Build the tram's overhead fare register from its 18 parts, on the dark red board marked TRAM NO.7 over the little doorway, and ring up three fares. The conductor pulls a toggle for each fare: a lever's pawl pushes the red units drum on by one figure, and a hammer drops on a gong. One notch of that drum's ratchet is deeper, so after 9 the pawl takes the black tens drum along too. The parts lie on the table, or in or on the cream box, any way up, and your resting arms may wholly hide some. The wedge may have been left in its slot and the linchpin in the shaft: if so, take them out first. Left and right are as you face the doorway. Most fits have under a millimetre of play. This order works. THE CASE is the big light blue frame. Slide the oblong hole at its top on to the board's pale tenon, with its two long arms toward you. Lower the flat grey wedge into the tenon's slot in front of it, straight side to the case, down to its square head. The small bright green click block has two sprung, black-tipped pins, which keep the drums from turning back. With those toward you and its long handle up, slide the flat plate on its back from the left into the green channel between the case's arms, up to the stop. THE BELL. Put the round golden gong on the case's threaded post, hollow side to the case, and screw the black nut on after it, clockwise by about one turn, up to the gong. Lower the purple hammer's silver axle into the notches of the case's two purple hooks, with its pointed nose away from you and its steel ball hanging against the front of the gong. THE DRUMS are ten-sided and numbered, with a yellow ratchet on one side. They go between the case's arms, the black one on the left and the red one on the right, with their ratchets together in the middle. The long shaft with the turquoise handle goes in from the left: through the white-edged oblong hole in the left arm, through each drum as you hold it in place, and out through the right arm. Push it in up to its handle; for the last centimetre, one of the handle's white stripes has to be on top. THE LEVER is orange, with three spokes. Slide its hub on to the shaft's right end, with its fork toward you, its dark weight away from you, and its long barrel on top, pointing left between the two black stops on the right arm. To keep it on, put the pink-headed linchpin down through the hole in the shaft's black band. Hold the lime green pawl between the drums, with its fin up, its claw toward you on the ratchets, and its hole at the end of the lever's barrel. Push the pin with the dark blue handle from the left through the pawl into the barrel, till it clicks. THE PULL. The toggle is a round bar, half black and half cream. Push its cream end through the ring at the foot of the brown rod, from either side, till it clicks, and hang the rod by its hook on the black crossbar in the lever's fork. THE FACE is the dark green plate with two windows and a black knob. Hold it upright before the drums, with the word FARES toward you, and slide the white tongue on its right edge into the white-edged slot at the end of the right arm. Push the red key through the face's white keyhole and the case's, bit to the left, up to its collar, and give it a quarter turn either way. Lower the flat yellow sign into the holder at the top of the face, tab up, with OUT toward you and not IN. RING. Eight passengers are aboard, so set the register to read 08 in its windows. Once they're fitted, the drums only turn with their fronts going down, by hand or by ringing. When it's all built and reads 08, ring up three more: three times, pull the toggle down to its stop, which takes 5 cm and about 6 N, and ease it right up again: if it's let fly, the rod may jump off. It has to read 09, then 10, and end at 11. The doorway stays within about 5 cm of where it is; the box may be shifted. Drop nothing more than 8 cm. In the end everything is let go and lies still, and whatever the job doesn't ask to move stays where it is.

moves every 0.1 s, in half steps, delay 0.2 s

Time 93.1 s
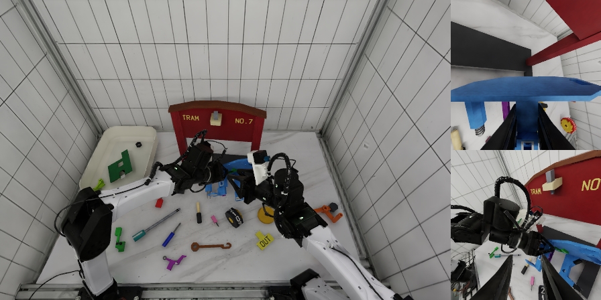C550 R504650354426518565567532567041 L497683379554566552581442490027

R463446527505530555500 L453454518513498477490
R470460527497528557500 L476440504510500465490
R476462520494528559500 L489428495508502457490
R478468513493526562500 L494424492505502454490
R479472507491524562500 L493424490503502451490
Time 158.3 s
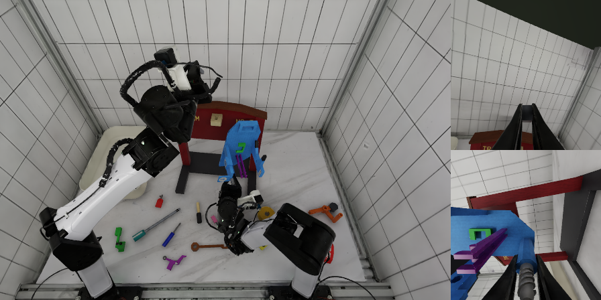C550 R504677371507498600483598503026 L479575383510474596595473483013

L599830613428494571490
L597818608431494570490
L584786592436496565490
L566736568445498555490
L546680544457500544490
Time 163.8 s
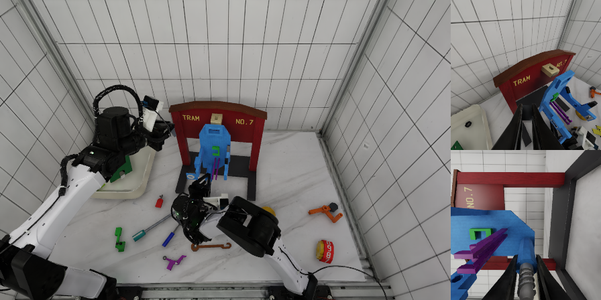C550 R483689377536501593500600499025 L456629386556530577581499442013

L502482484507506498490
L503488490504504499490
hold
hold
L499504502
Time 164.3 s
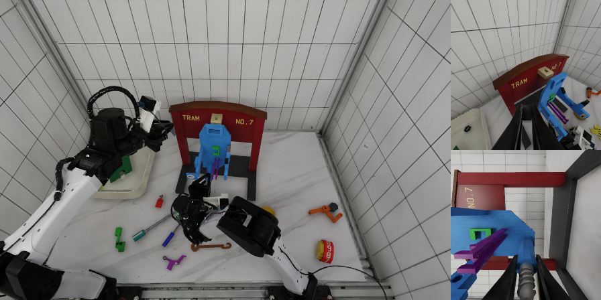C550 R483688377536501593500600499025 L456626383558526577580500439013

L499504502
L499504502
L499504502
L499504502
L499504502
L499504502
L499504502
R500502506 L499504502
R501502513 L499504502
R502502515 L499504502
R503500519
R504498524
R502498523
R500498516
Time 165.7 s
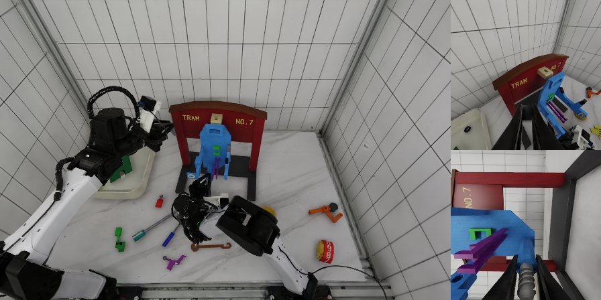C550 R484689378537501593500600499025 L456626383559525577579501439013

R499498512
R498498508
R498498508
R498498506
R498498506
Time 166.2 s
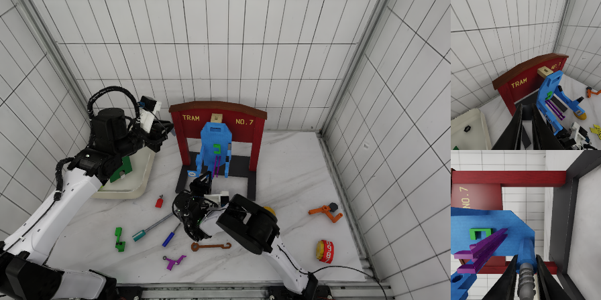C550 R484689380537501593500600499025 L456626383559526577579500439013

R498498506
R499498504
hold
hold
hold
hold
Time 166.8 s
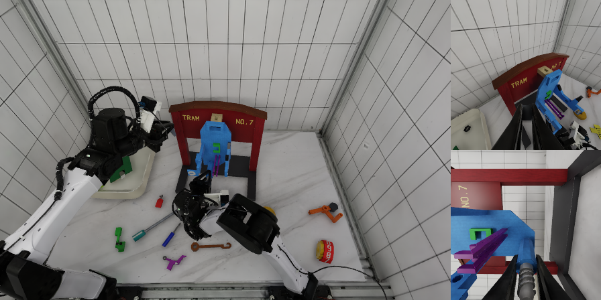C550 R484689381537501593500600499025 L456626384559526577579500439013

R499500502
hold
R499500504
hold
R501502504
R501502504
R501502504
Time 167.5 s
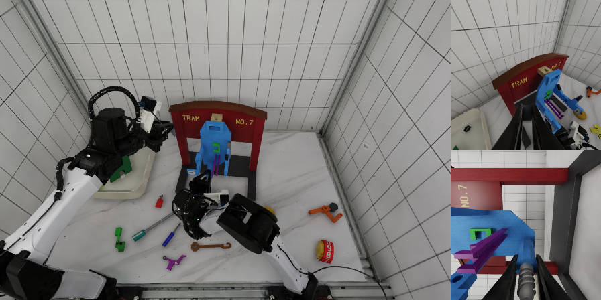C550 R483689381537501593500600499026 L456626384559526577579500439013

hold
R499500502
R499500502
R501500504
R501500504
R501502504
hold
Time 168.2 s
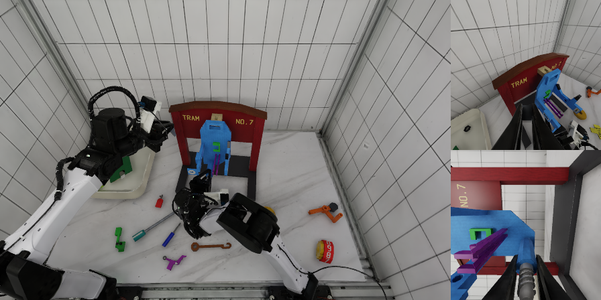C550 R484689382537501593500600499026 L456626384559526577579500439013

R499500502
R499500502
R500498506
R501500511
R503500513
R503502513
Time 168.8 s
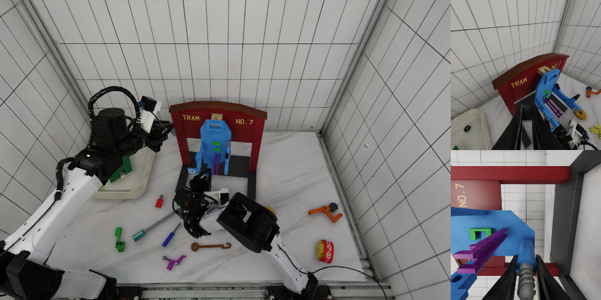C550 R484689383537501593500600499026 L456626384559526577579500439013

R502500507
hold
hold
hold
R501500511
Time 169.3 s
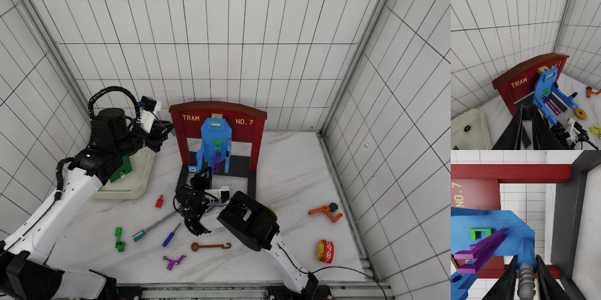C550 R484689385537501593500600499026 L456626384559526577579500439013

R503500519
R505500528
R506500531
R502500521
R503500519
R501500517
R501500517
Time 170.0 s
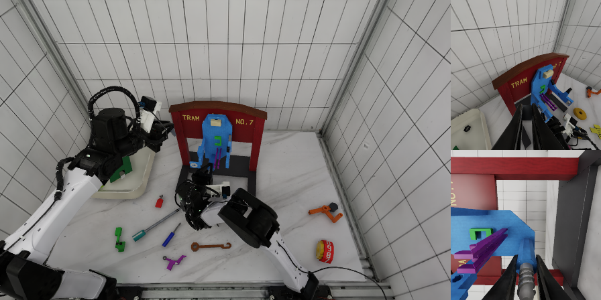C550 R485689390537501593500600499026 L456626384559526577579500439013

R502500515
R501500511
R501500511
R501500511
R501500511
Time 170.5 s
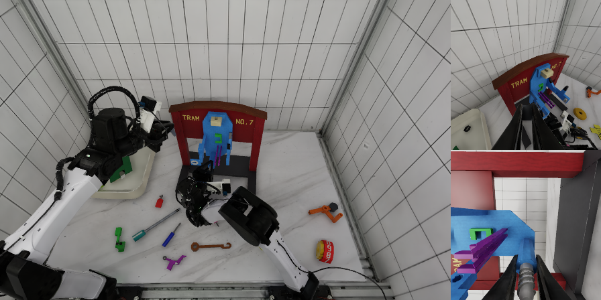C550 R485689393537501593500600499026 L456626384559526577579500439013

R502500509
R501500504
R501502502
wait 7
L519484505500490500490
L539470511502482501490
L556452514502470499490
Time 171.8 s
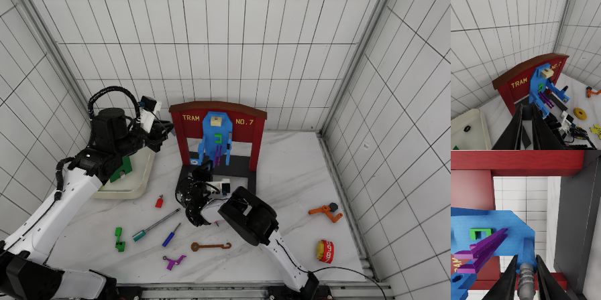C550 R485689393536501593499600499026 L456626384558526577580501440013

L563448513501464498490
L555450517501454496490
L548454520499448496490
L550470522499446496490
L552482523500444494490
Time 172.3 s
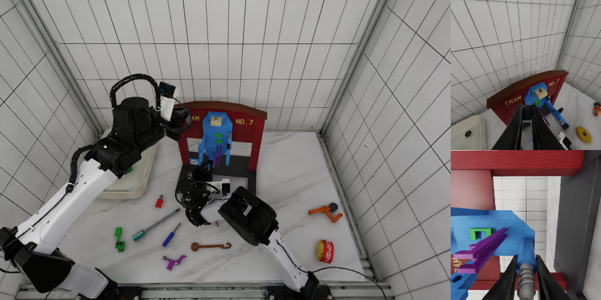C550 R485689393536501593499600499026 L469614385549521584586503449013

L530502519497454497490
L531522521499456496490
L531528521499460496490
L534524520502466494490
L534526520504474493490
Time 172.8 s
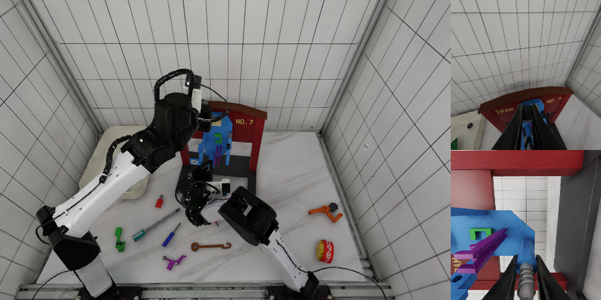C550 R485689393536501593499600499026 L484608389525517595597502474013

L522526519504480493490
L514520518504484493490
L513516514504488493490
L511514513502492494490
L509512513500496494490
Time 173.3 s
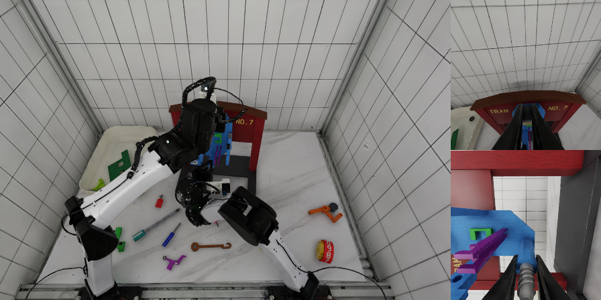C550 R485689393536501593499600499026 L489614394512515598599502487013

L507510512497498495490
L506512514
L506516514494498498490
L504524516492498500490
L504526514492500500490
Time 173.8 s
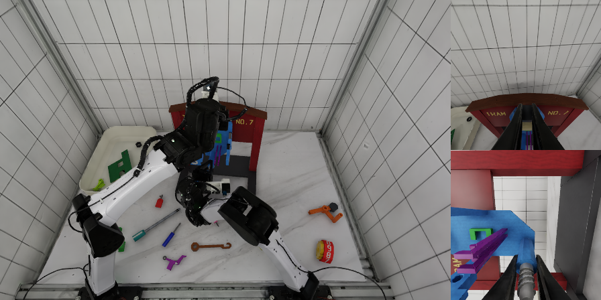C550 R485689393536501593499600499026 L490614396511514598599499489013

L502526507493500502490
L505524504493502502490
L506522502495502503490
L506522502495502503490
L506522502
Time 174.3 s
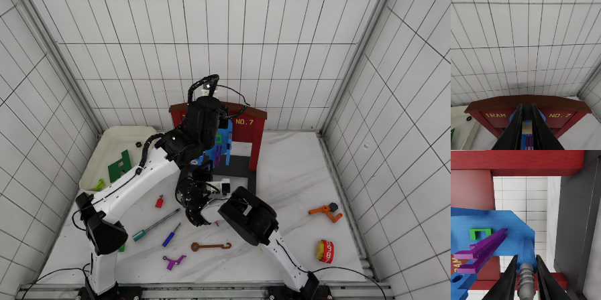C550 R485689393536501593499600499026 L490614397509515598600499491013

L506520502
L506520502
L506518502
L504516501
L504510501
L502504501
hold
L500496500
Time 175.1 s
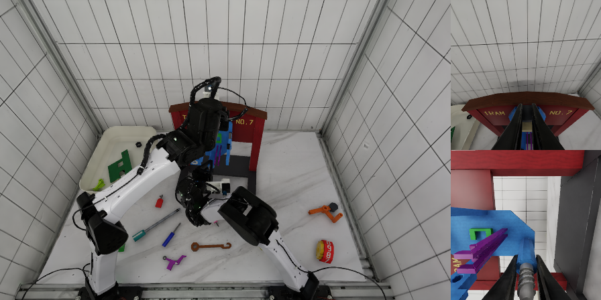C550 R485689393536501593499600499026 L491617398510517598600500490013

L500496500
L500496500
L500494500
L500496500
L500496500
L500496500
L500496500
L500498500
L499500502499500498490
L499504502
L499506502496500499490
L498506501
L497508503496498501490
L495506503496498501490
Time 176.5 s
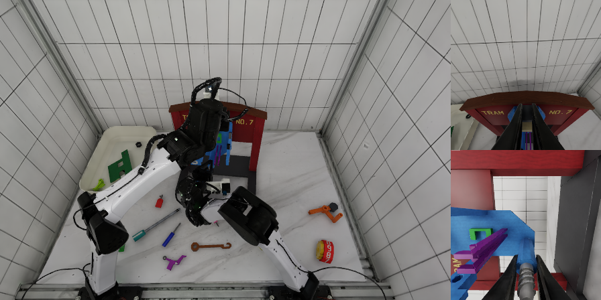C550 R485689393536501593499600499026 L491618398510518598600499490013

L495506503496498501490
L495506503494500500490
L495506503
L493504502
L494502500
